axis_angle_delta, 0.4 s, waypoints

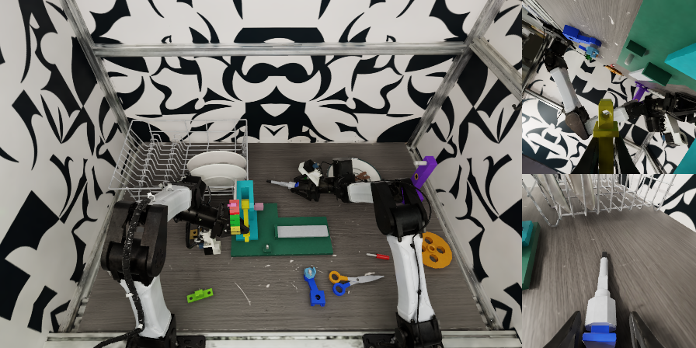R 523 -70 18, 29 89 -36, 95 -31 0, 45. L 289 107 126, -15 -93 -33, 87 3 -49, 12. Camera -125 73 887, 63 -2 -78, -1 -100 1

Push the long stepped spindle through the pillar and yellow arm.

right position: 0.0 0.5 -0.1; rotation: 0.02 -0.93 0.38 0.4; gripper: 4.6
left position: 0.0 0.0 0.0; rotation: -0.66 -0.71 -0.23 0.1; gripper: 0.0
